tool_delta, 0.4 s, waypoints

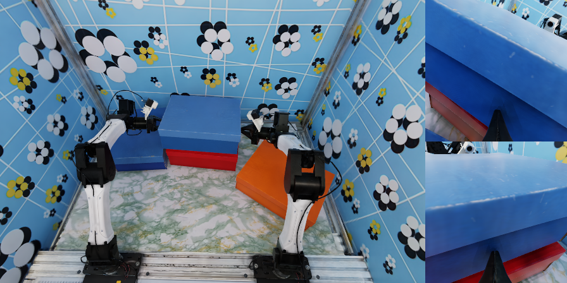R 125 688 633, -89 23 39, 42 7 91, 0. L -228 686 677, 94 26 23, 33 -42 -85, 0. Camera 873, -1 77 64, 100 1 0

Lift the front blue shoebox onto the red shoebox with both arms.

R516481521515505499500 L511516530489501506501
